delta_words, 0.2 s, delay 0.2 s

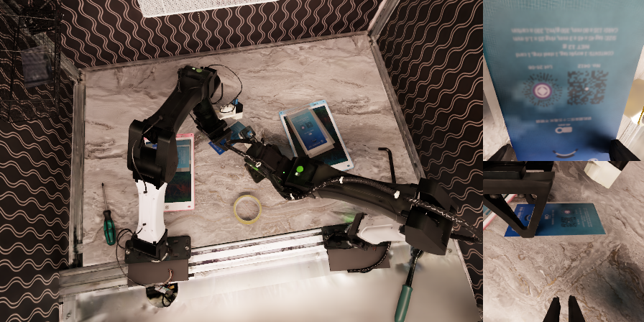R 22 786 270, -37 75 55, 81 -3 59, 9. L -83 842 336, 29 87 -40, 56 -49 -67, 75. Camera 918, -1 95 31, 100 2 0

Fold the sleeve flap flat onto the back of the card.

R left 7 up 3 away 55 tipaway 5 ccw 3 tipleft 5 close 1 L right 0 close 13
